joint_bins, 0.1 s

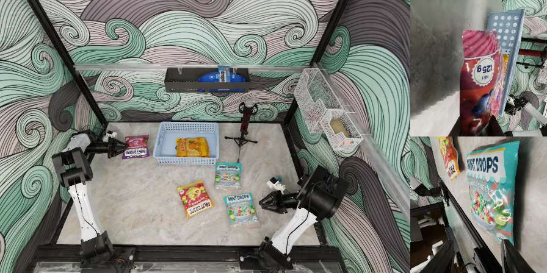R joints -41 115 57 -82 -43 -60, 195 -322 71, 1 89 -46, -2 -46 -89, 45. L joints 23 149 122 -69 67 4, 498 353 73, 32 -86 -39, 18 -35 92, 19. Camera -118 -74 912, 64 1 -77, 1 -100 0

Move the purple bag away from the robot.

128 128 128 128 128 128 122 128 129 128 130 128 127 0
